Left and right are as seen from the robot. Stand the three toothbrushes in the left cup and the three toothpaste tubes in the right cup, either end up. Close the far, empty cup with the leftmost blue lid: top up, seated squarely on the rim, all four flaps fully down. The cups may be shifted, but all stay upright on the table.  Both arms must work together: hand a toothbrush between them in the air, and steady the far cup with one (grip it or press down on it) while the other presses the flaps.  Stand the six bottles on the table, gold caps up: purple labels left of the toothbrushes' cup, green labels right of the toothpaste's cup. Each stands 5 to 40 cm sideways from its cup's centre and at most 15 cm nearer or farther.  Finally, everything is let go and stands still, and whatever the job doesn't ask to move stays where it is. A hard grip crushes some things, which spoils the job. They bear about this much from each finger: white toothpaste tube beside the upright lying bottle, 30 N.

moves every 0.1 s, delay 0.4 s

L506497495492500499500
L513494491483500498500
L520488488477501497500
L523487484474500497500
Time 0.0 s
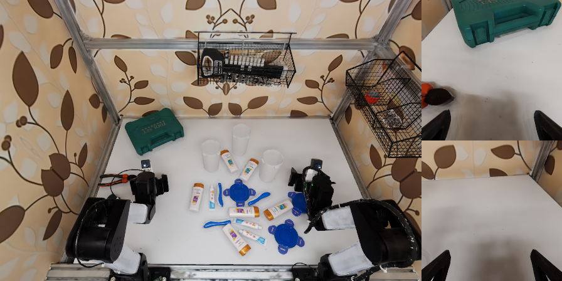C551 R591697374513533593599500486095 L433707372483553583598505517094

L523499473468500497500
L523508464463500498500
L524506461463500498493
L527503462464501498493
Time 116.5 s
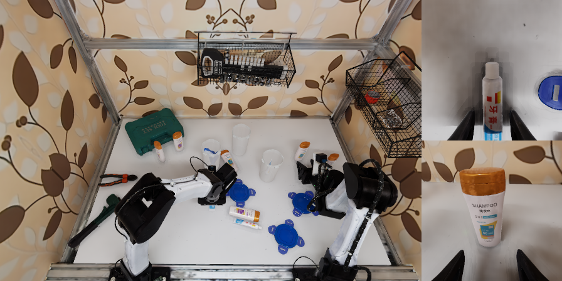C551 R598707390482522596598506517061 L497716351500597525600499500039

R467454480511479497500 L499508501500498500492
R465451479512478495495 L500508500500498499492
R462452477512477495495 L500508500500498499492
R465456479511479495493 L500508499499498499492
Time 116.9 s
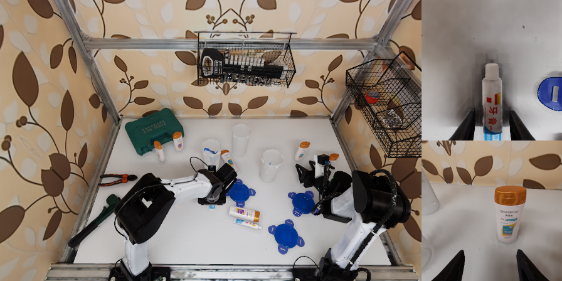C551 R592700383468522592595509531061 L496716351500596527600500500037

R463455477511478493500 L500508499499498499492
R460457475511477492500 L500509498498499499492
R465460479511479493500 L500509498498499499492
R465458479511478492495 L497509495497499500492
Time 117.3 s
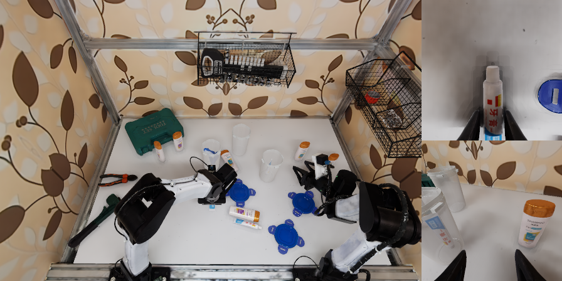C551 R585692378453521586588508547056 L496716352500596528600500500025

R464456480511476491495 L495510493496499502495
R470458484511480492494 L495510493496499502495
R472459485512480493500 L501497497498502500506
R474465485509481493500 L507484502500505497500
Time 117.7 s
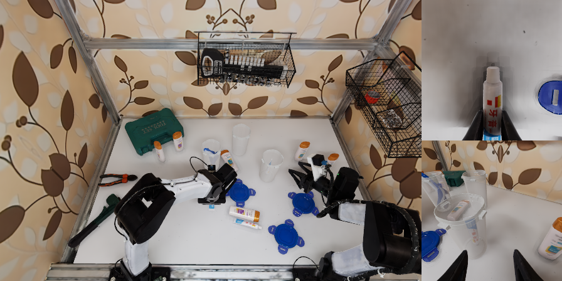C551 R576686371439523576579505561052 L496716352500596528600500501020

R473465485509481493500 L511475505501507496500
R470458485510479492495 L513468505505512493500
R469455484510477491495 L514463507510517490500
R468456484509475490495 L516459507513521487500
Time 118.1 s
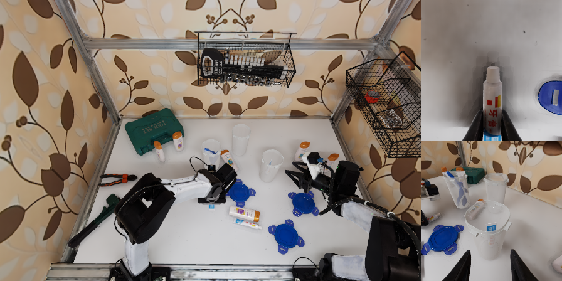C551 R569681367429527565568502573046 L496716352500596528600500500019

R468459483507474490500 L519459508515523486500
R468467483504474490500 L523460510515523485500
R469474482502474490500 L526462510516524485500
R471477482501474491500 L527461510516524484500
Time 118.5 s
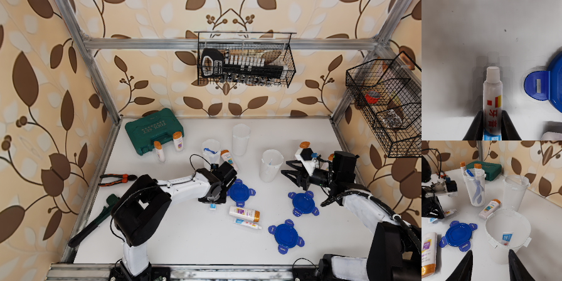C551 R562675365421533552555499584041 L498713351507596528599496489019

R473477483501474491500 L529459509517525484500
R475479485501475490500 L530458510518525483500
R476481485501475490500 L531457509518525483500
R478483484501476490500 L529457508518525483500
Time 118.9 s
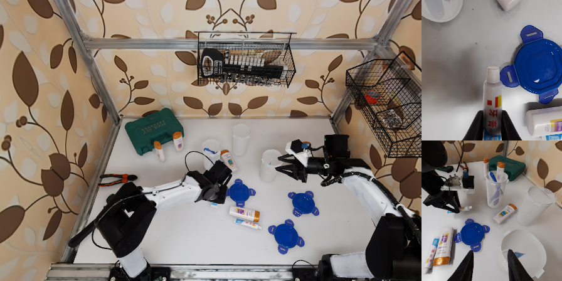C551 R554668363415544531533497594039 L503706351524591534594487467019

R480484483500476490500 L529456508519525483500
R486486484502482494500 L528456507519525483500
R492487486503489497500 L527455506519525483500
R496487488505494500500 L527455506519524483500
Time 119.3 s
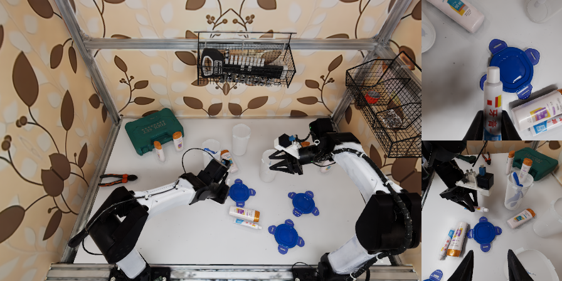C551 R546665362416554508510501600039 L508701352541584535582482446019

R496485495507496501500 L526455505519524483500
R495484498508497502500 L526455505519524483500
R494483500509497503500 L526455505518524483500
R494484500508498503500 L526456505518525483500
